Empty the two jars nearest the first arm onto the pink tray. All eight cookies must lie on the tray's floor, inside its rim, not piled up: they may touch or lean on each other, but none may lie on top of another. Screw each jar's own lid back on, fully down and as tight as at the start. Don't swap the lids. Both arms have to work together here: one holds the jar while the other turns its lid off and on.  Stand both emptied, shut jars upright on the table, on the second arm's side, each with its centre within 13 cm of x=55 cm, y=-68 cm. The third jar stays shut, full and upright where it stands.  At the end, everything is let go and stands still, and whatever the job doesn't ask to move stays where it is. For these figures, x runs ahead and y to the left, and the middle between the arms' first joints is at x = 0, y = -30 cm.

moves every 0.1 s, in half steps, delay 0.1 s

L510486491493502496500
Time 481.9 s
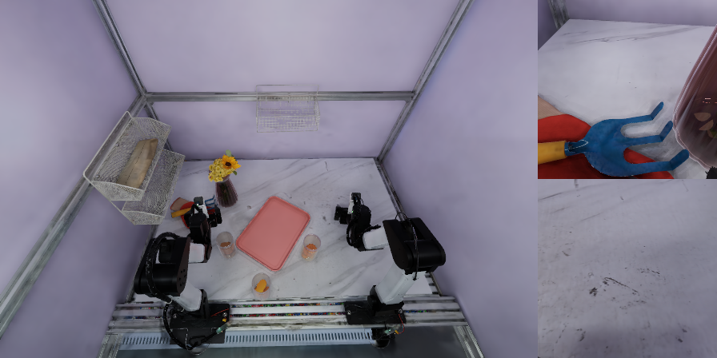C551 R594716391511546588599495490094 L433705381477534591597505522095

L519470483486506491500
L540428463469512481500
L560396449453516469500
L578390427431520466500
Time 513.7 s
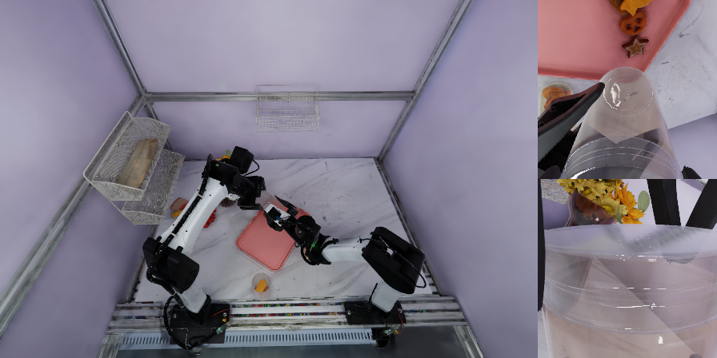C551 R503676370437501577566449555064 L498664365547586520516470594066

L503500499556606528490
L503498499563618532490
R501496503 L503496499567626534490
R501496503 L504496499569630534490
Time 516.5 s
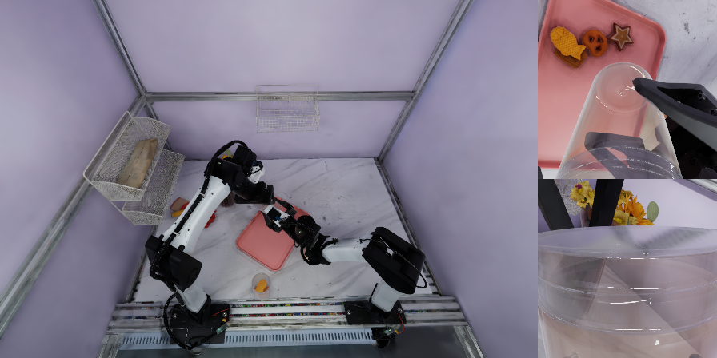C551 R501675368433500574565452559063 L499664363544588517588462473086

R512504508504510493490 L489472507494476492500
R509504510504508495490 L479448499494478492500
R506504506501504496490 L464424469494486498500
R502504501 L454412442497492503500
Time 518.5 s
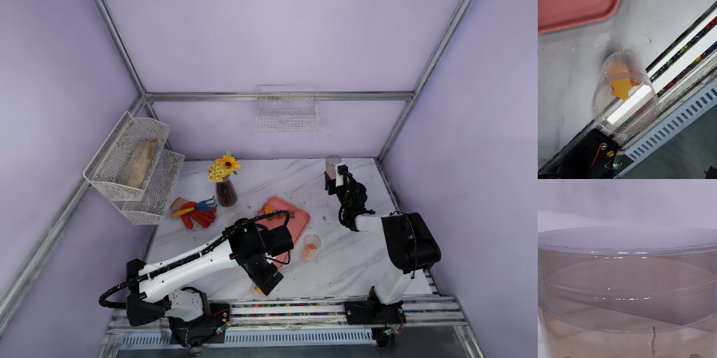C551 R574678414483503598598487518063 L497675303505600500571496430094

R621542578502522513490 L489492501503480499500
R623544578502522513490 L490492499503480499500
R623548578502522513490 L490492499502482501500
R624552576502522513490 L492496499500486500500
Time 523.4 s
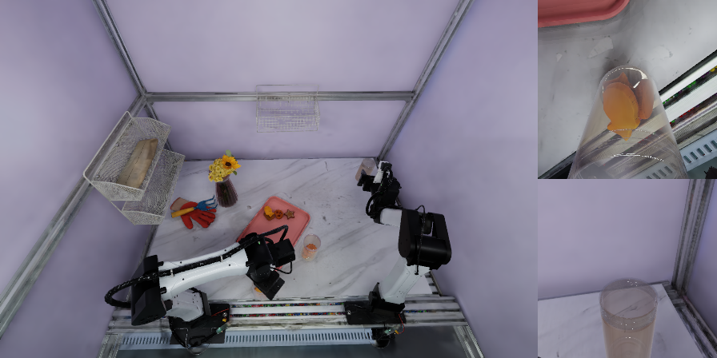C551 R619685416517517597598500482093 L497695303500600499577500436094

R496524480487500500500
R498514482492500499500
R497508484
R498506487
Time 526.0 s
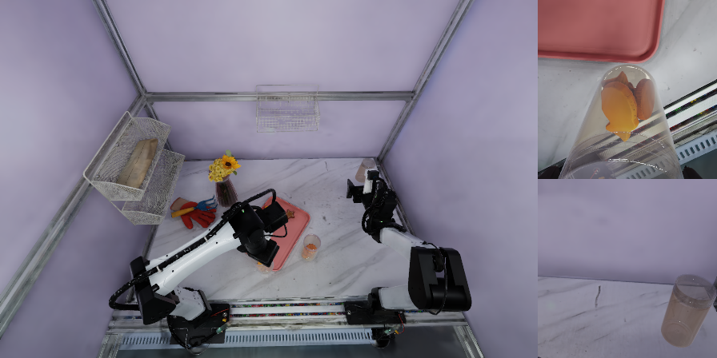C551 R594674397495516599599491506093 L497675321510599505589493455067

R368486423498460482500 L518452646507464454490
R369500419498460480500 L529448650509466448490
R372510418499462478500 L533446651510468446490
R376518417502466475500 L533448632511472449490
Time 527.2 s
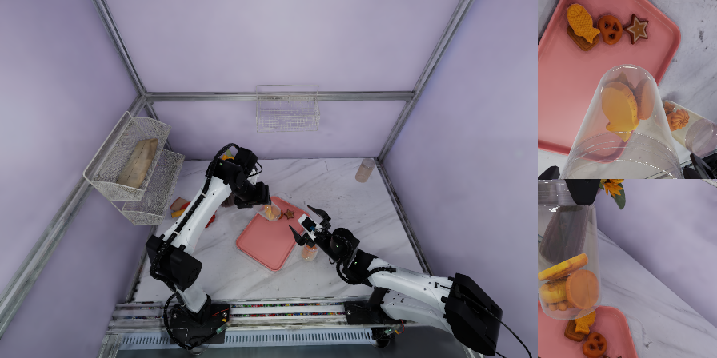C551 R528675353438514577566455560093 L497666362539591516592461494067

R405478543525498507500 L514472520511502487490
R414454572524502517500 L511476517510502489490
R418448580523502520500 L509482511507502492490
R432454574521502520500 L504492506
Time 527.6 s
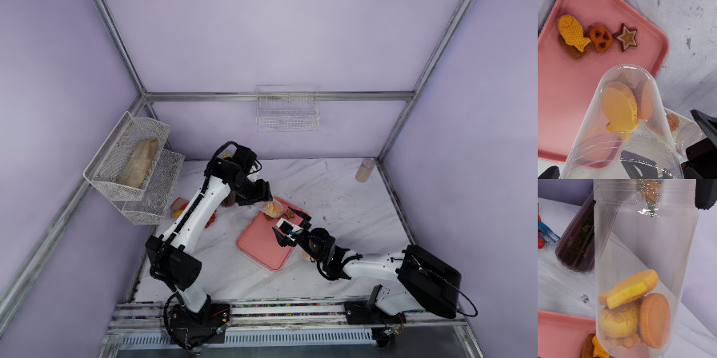C551 R513680358436512576561448560093 L498664364543588518590457493067

R442466565516500516500 L502496501
R457476544513498513500
R466480531509498511500
R477484517508498509500
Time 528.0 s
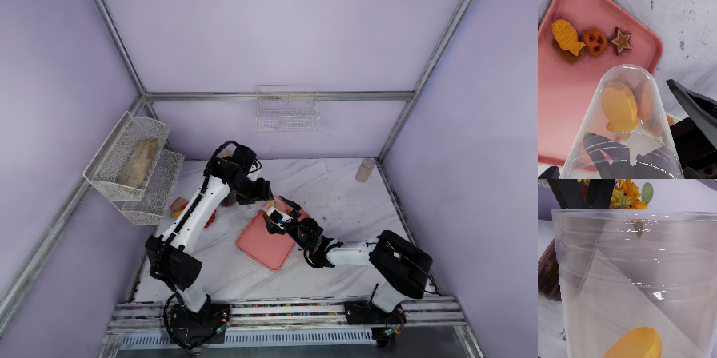C551 R505677367437504578565448555093 L499663364545587519589456493067

R482488511504498506500
R487490508502498505500
R487492508
R487492508
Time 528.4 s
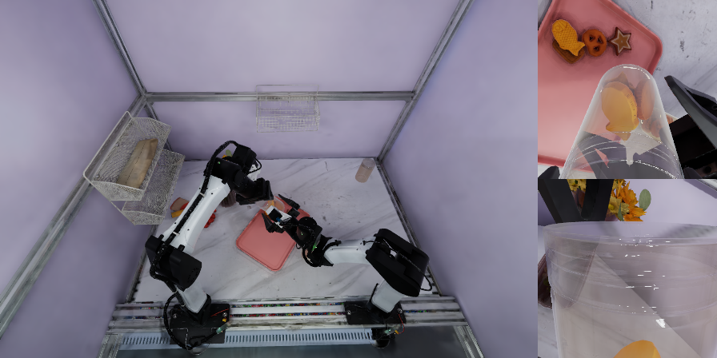C551 R504676368437502577566448555093 L499663364545587519589456493067

R487492508
R489494507
R494500504
hold
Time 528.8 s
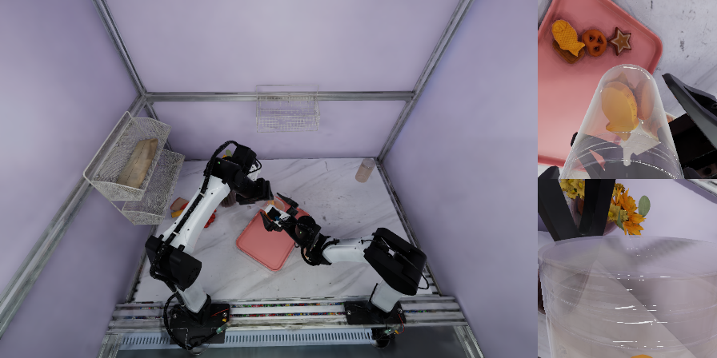C551 R503675369436501577566448555093 L499663364545587519589456492067

hold
hold
hold
hold
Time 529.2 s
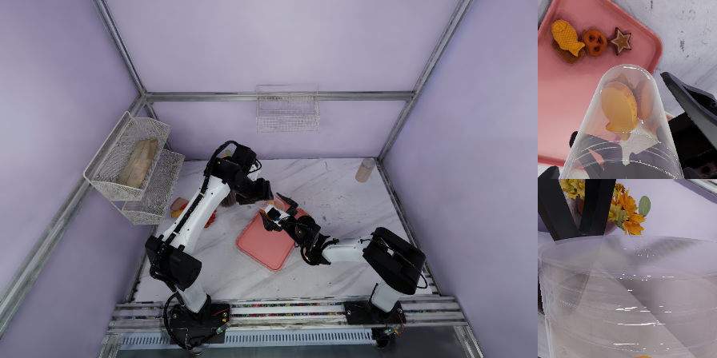C551 R503675369436500577566449555093 L499663364545587519589456492067

hold
hold
R500502500500500500460
R500502500500500500460
R500502500500500500477
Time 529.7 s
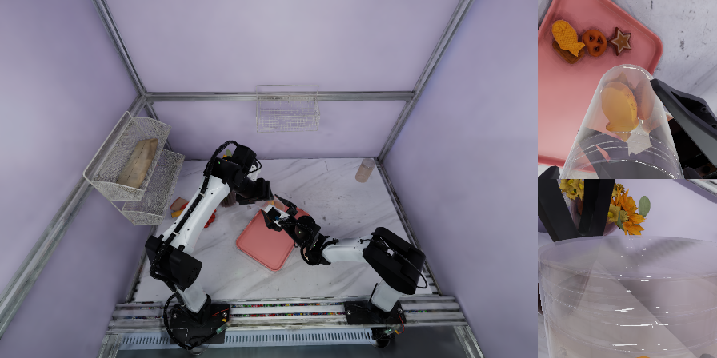C551 R503675369436500577566449555069 L499663364545587519589456492067

R500500500500500500489
R500500500500500500489
R500502500500500500489
L500500500489478494490
L500498500478456490490
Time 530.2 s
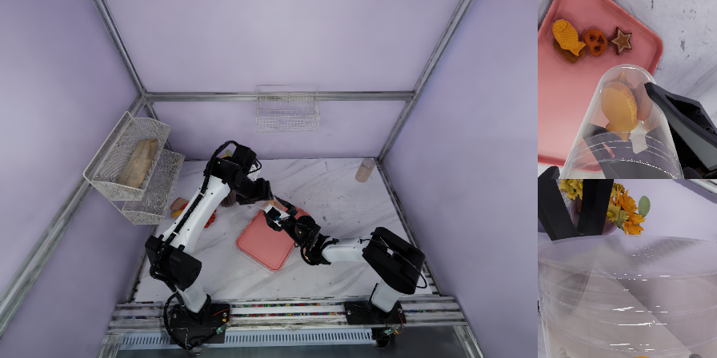C551 R503675369436500577566449555063 L499663364545587519589456493067

L500498500456418481490
L500498500441388473490
L500498500431368468490
L502498501426358464490
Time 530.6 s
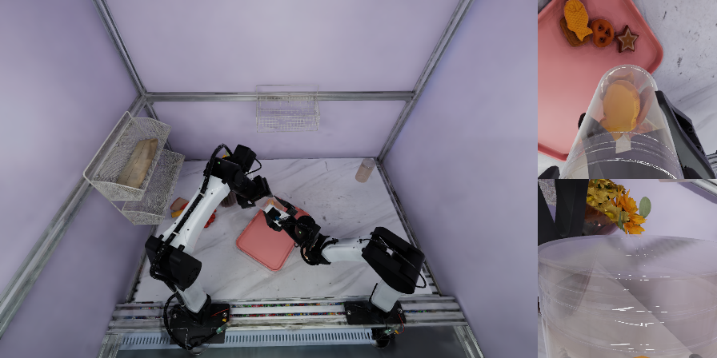C551 R502675369436500577566449555063 L499663364544588519582452531067

L502498501427364466490
L502498501433372468490
L503498499447400475490
L503498499460424480490
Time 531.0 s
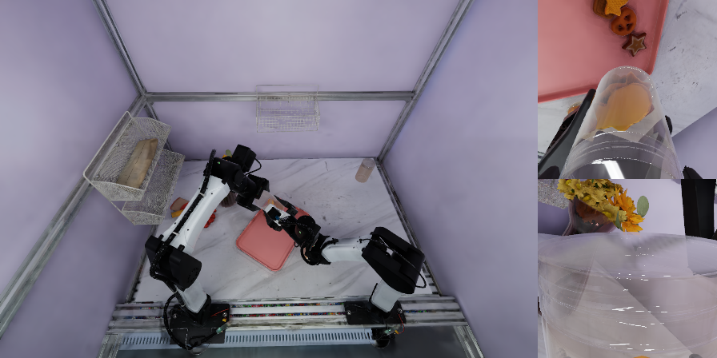C551 R503675370436500577567450555063 L499663365545587519538463585067

L503498499475452487490
L502498501486470493490
L502498501491484495490
L502498501495490496490
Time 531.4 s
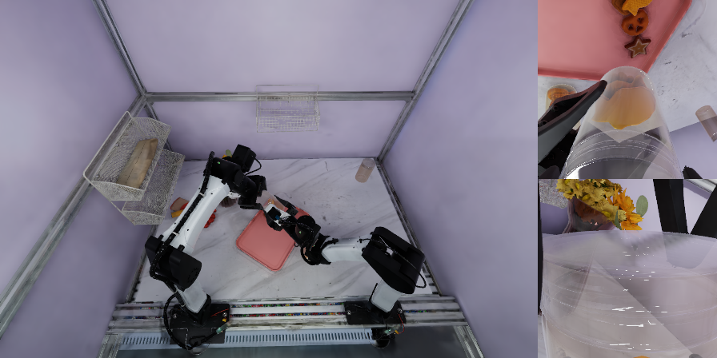C551 R503675370437500577567450555063 L498663365545587519515472595067

L499494497497492497490
L497488497497494497490
L489474494
L482460490
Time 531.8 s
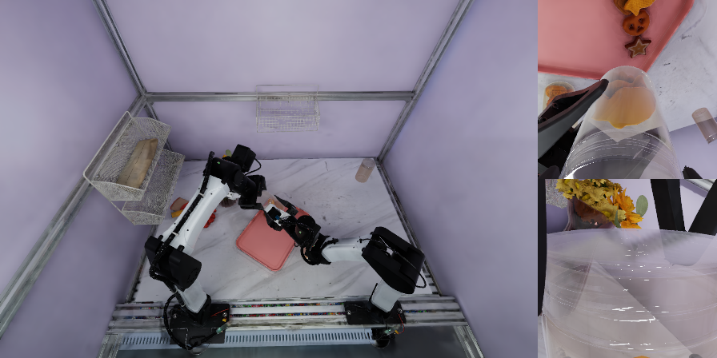C551 R503675370437500577567449555063 L498663365545587519512473596067

L475448487
L472448484
L476466479493502502490
L481486476490504505490
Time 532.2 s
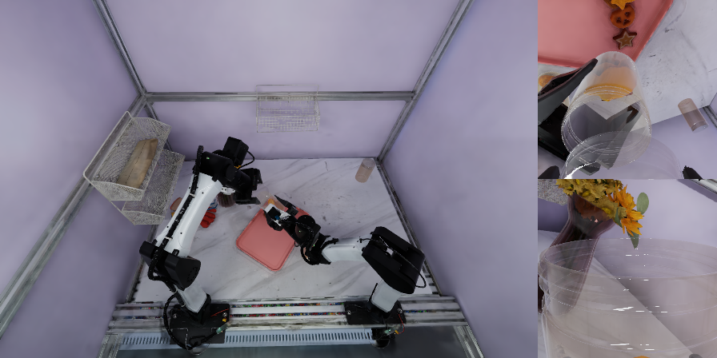C551 R503675370437500577566449554063 L495653365547585524508469595067

L490506480487504506490
L496516486487504506490
L499520491490502505490
L499520496490502505490
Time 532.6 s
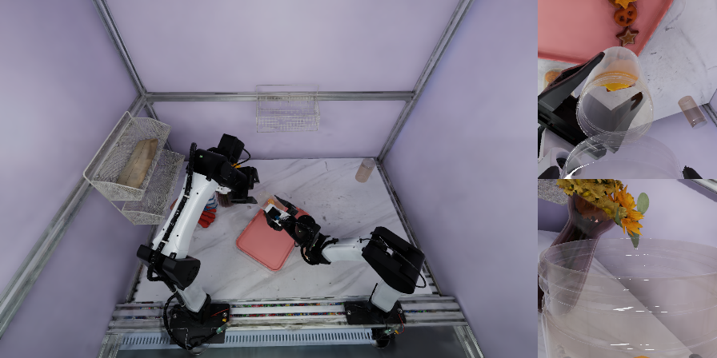C551 R503675370437500577566449555063 L493650363547585523509470595067

L501520498490502503490
L501520498490502503490
L501516498492502504490
L501510498495502502490
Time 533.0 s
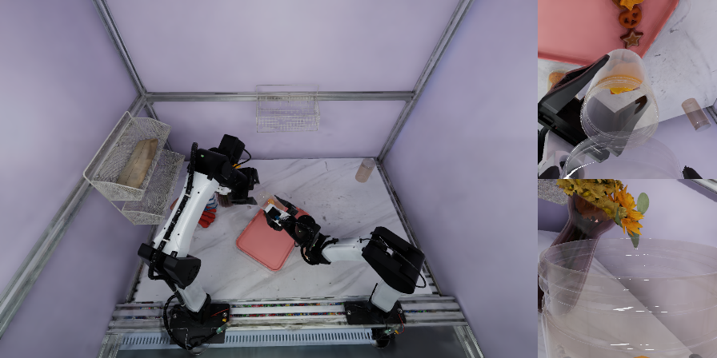C551 R503675370437500577566449555063 L493651362546586521510472596067

hold
hold
hold
hold
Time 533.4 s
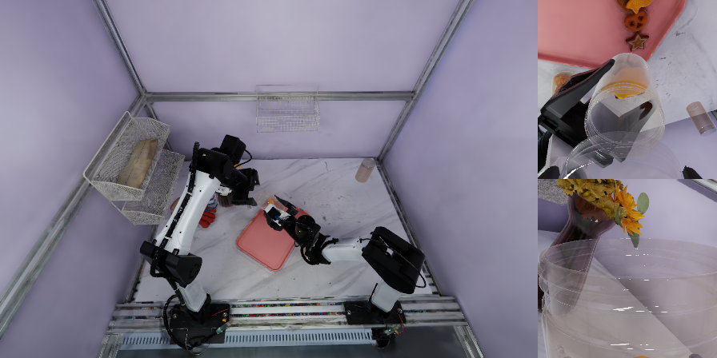C551 R503675370437500577566449555063 L493652362545587519510474596067

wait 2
R506502502492500506490 L483496494
R511506504482500509490 L466490488
R511522493457494515490 L439484479
R508534482437486518490 L423474467
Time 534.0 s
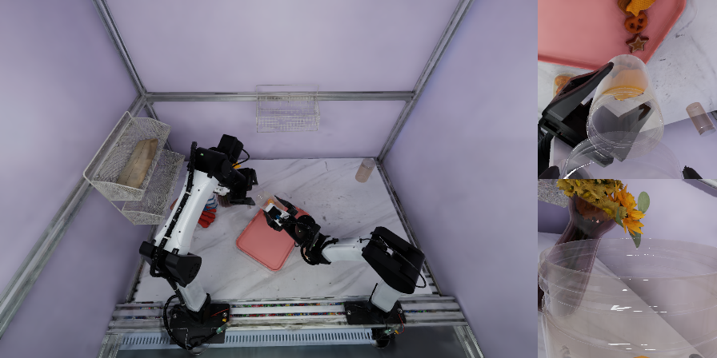C551 R503676370436502577567453558063 L490652362545587518510475596067

R497546459419476519490 L433472462
R484560442411470514490 L452476462503504497490
R468578421401464504490 L479484469503506497490
R459580410398462496490 L493492478503506497490
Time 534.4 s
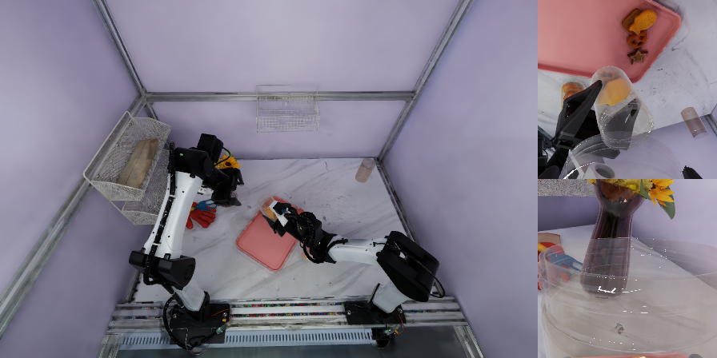C551 R502682364427521565563483576063 L480649360546587520508474596067

R455574402396466489490 L497498484
R456568394398470482490 L498500489
R453572391396480477490 L497498490
R455584391392488469490 L497498490
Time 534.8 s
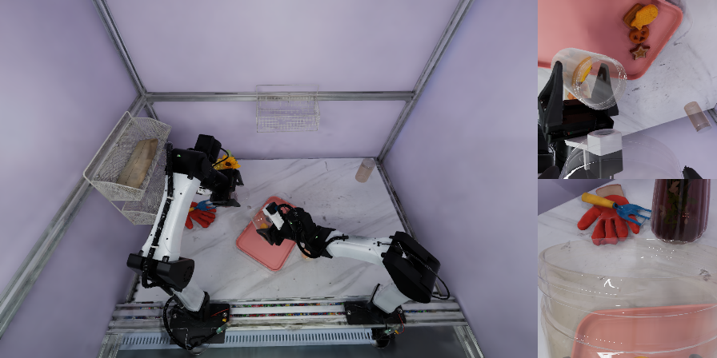C551 R494690352419546537550520584063 L480648359547586520510473596067

R460590406390508469490 L497498490
R467582419390526470490 L496498492
R471560442395546481490
R471540462398558488490
